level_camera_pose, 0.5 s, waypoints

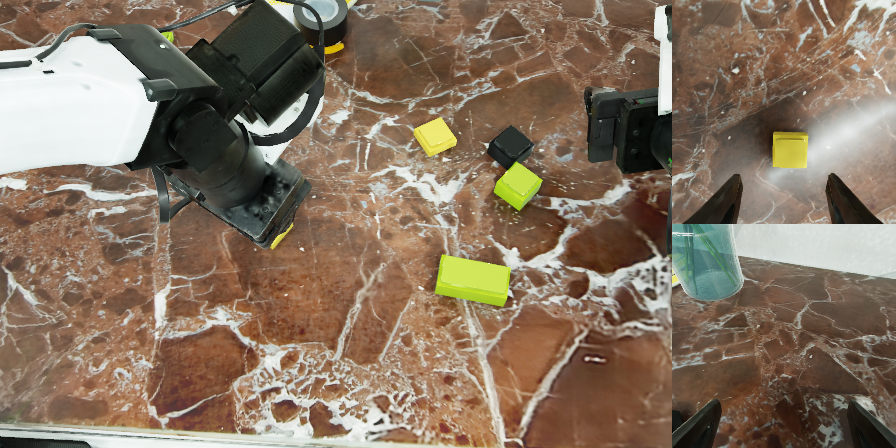R 290 637 480, -9 47 88, 99 -5 13, 94. L -72 655 367, 15 96 22, 82 1 -58, 58. Camera 711, 0 88 47, 100 0 0
R572659370491547588599495513094 L482664342515596522582501442058

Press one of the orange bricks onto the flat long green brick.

L483664342515597520580500440057
